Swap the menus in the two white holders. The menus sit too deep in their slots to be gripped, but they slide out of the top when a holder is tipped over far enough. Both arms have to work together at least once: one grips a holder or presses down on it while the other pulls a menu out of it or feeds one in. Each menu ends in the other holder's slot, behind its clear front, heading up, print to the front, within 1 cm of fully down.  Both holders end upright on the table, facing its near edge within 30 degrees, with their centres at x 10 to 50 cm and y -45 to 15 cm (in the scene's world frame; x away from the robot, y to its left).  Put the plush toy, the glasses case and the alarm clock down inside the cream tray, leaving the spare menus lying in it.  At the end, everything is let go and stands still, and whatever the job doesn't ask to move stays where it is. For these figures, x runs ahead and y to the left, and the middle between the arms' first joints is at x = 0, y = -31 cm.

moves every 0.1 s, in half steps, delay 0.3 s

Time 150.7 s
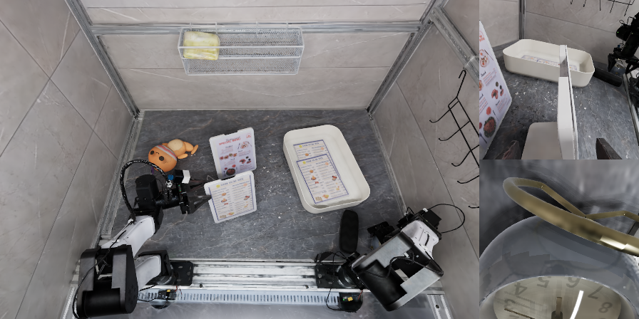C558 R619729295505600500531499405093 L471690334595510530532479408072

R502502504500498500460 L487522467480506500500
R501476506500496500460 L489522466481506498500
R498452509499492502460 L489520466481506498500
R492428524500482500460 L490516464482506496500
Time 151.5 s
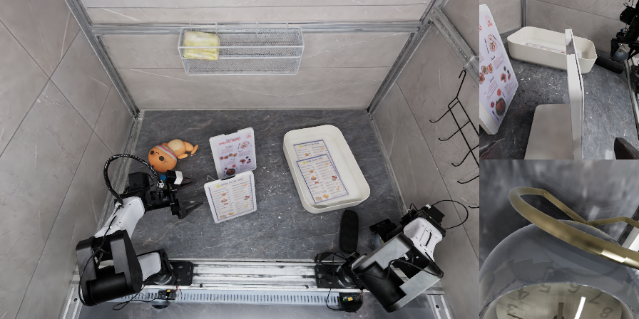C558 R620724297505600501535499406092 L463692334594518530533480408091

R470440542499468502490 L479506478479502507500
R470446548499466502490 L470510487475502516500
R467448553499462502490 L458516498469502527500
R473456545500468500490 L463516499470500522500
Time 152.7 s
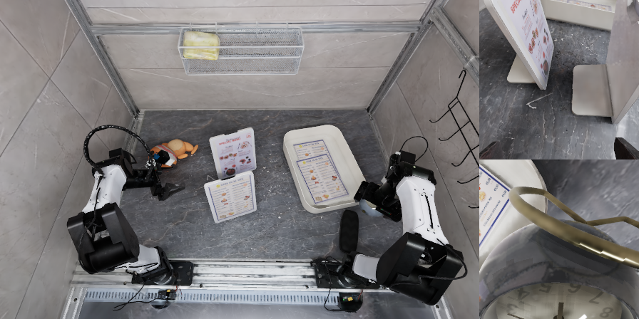C558 R607703324503600504583499445092 L446690348579553531542491410091

R474490556504462498490 L485540542470488532500
R472494562507456498490 L480546545466484537500
R478494554507464498490 L484542533469488529500
R477502558508460499490 L483544538470486532500
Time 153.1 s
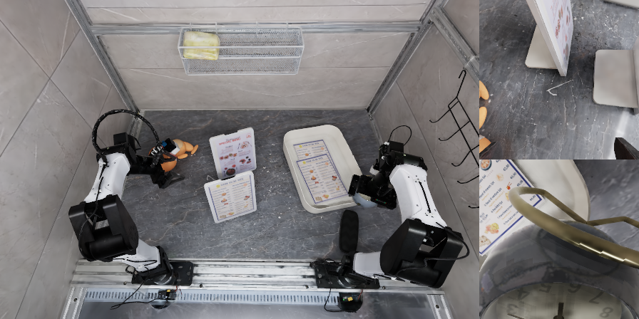C558 R603703331502600502592499460092 L443692357567567531547493412091

R476508563508456499490 L479546540469484539500
R477504556508464499490 L482542529471486531500
R474518556507460501490 L484546533470488535500
R474526556510456500490 L477550536466486540500
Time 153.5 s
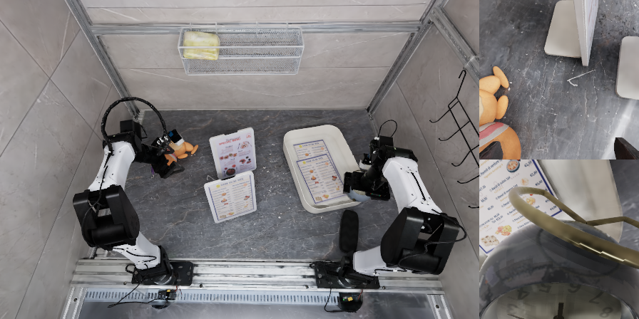C558 R600705337502600501597498477092 L440694367554579530552497415091

R478520548509464502490 L480546525470486532500
R477536536509464502490 L482548519470488532500
R480554520509464502490 L480550512469486534500
R479562511506464502490 L479544524470486535500
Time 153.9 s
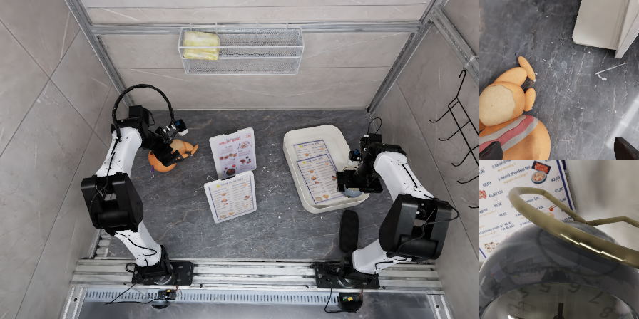C558 R597711343502600501600498496092 L438695379538588529556504417091

R481562511506472502490 L481548528471486538500
R486550522509482502490 L480552520468486538500
R489540524510490503490 L478550516469486537500
R490522523509492502490 L482548494471490528500
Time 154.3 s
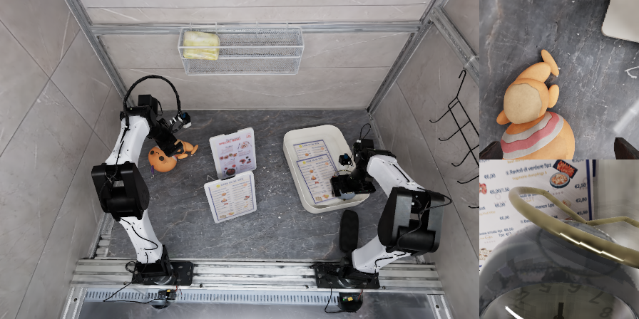C558 R596720343501600501599499512092 L436696388523594527558509419091

R490508520508494503490 L483546486470490525500
R489498517508496503490 L484544485472490524500
R489496511505496504490 L488542493473492522500
R488496509 L491546488474492520500
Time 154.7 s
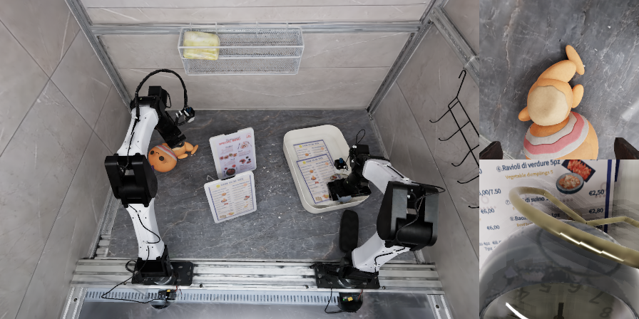C558 R595727344501600502599499516092 L434698396509596525560515421091

R488496506 L492548481474492518500
R489496507 L493546477473492515500
R491498505 L493542479476494514500
R496498505 L495542484476494514500
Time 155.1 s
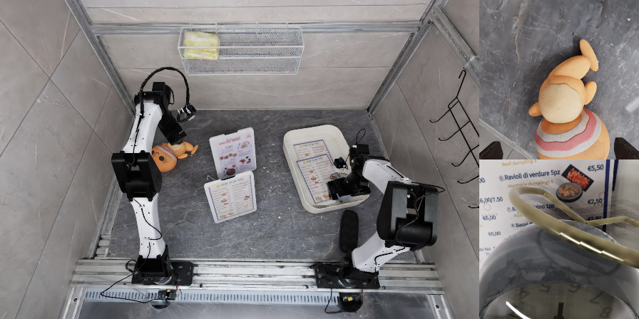C558 R595727345500600504599499517092 L432699399499597522560518422091

R499498504 L496544482476494514500
R500498503 L499544479476494512500
R500498503 L499544469475496509500
R500498503 L500542467477496507500
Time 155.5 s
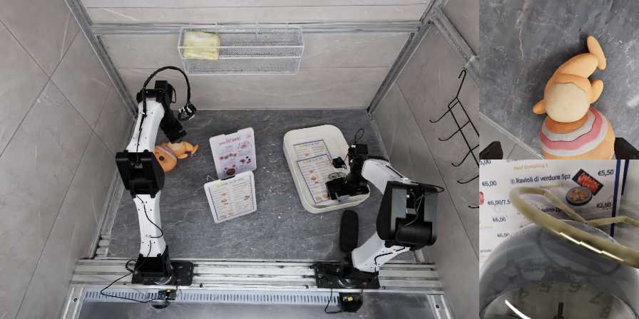C558 R594727345499600504598500518092 L431699401495598521560520423091

R500498503 L499540469479496507500
R500498503 L499540472479496507500
R500498503 L501538476481498505500
R500498503 L502534478485498503500
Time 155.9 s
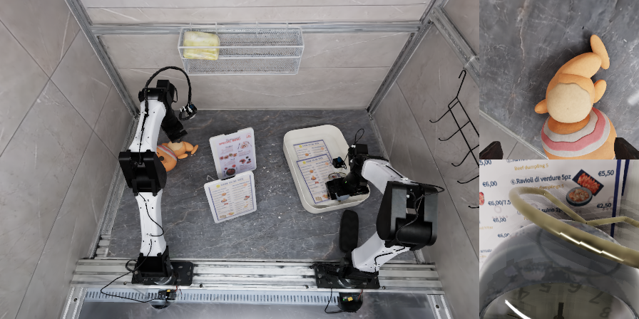C558 R594727345499600504598500518092 L431699402493598520561520423091

R500498503 L500518487492498501500
R500498503 L499500494
L499492502
L500492503
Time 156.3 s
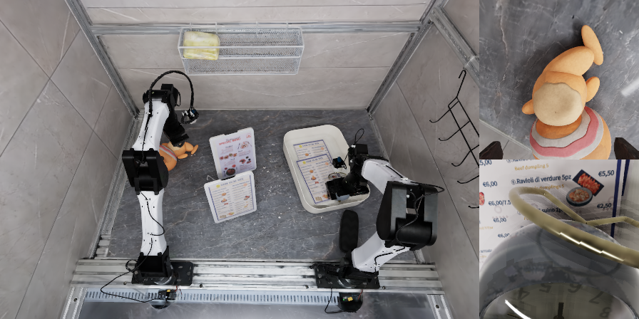C558 R594727345499600505598500518092 L431705399490599511561515422091

L500490503
L500492503
L500492503
L500492503
L500492503
L500492503
L500492503
L500492503
L500492503
L500492503
L499492502
L499494502
L500496500
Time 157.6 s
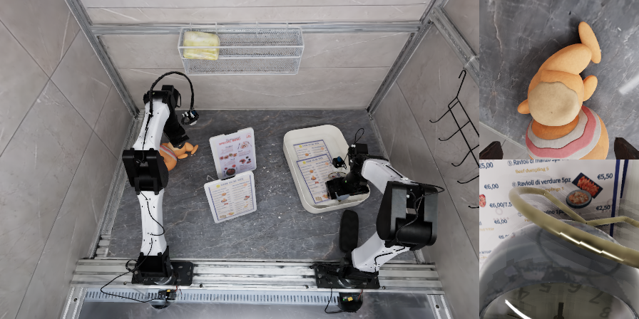C558 R594727346499600505598500518092 L431705398490599510561514422091

L500496500
R502500501501500498514 L499520504502504501500
L497546510502506501500
R503482492 L494574511500506500500
R504466485 L489590514
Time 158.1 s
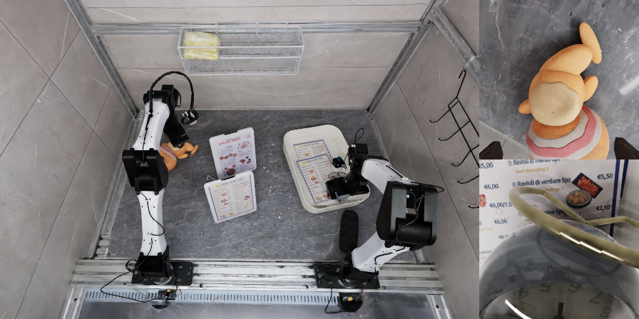C558 R594727346499600505598500518092 L431705398490599511561515422091

R505462481 L491574515
R502440478 L486556517504504501500
R501426476496504499500 L484542521507502501500
R500420474496504499500 L485546513
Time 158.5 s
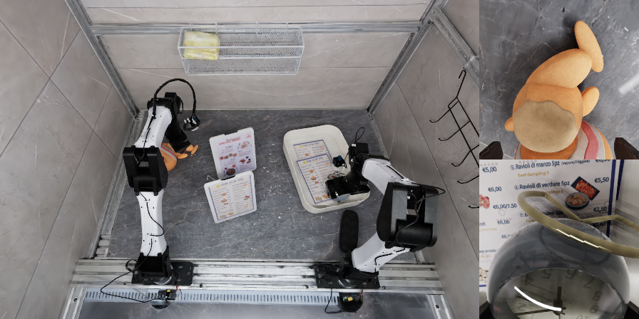C558 R594724346499600506598500518093 L431716398490599508560513421091

R496422454497512500500 L488546506
R491430430497518500500 L490540503
R489444423496522499500 L492534501
R492468410497526500481 L491532498
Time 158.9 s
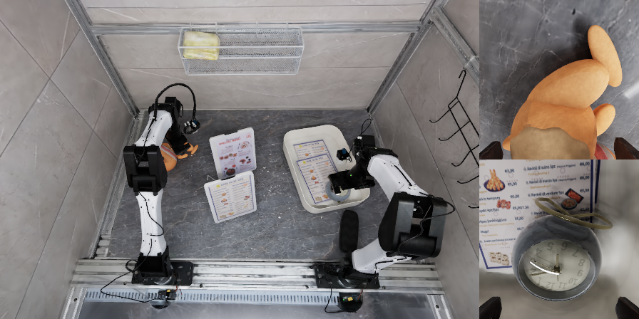C558 R594713347500599510598498518093 L430721400490599511560515422091

R494494397496530499481 L492528497
R498510392496532499489 L492526494
R502516393498534499500 L492526494494502501460
R505524400500534500500 L493526492494502501460
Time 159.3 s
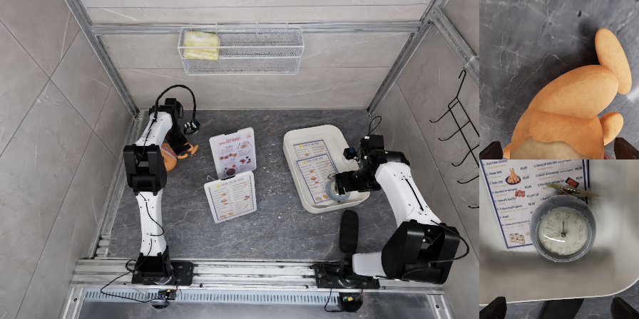C558 R592702339500599516600498509080 L429722401490599513560517422091

R506530404500532500500 L493524492494502501460
R510534406500532500500 L496504492494502501460
R512538403500534500500 L497484488496502499460
R512540406500534500500 L497468488496502499460
